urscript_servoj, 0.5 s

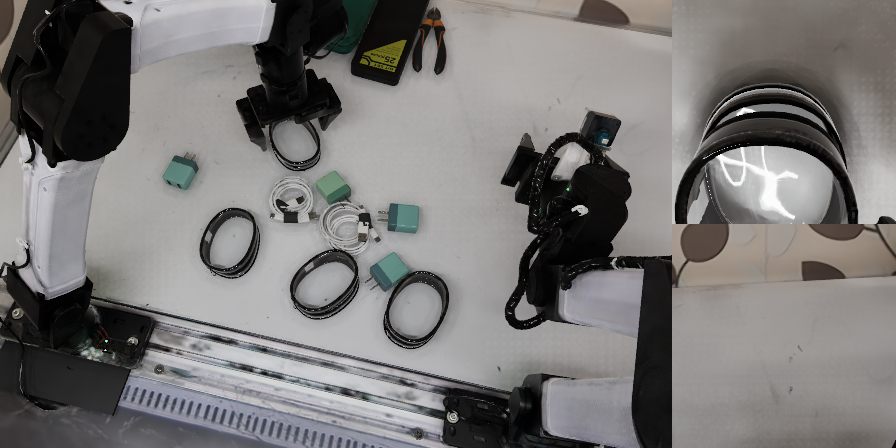R joints 3 84 14 54 7 3, 362 -296 107, 96 -5 -26, -6 -100 -3, 93. L joints -31 125 99 -65 1 -66, 356 90 42, -1 -1 -100, 58 -81 0, 93. Camera -85 -81 698, 42 10 -90, 22 -98 0
servoj([0.0584, 1.4657, 0.2438, 0.9401, 0.1155, 0.0523]) # right
rq_move(0) # right
servoj([-0.5414, 2.1786, 1.7217, -1.1366, 0.0210, -1.1566]) # left
rq_move(0) # left

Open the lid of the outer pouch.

servoj([-0.5311, 2.1777, 1.7021, -1.1219, 0.0205, -1.1571]) # left
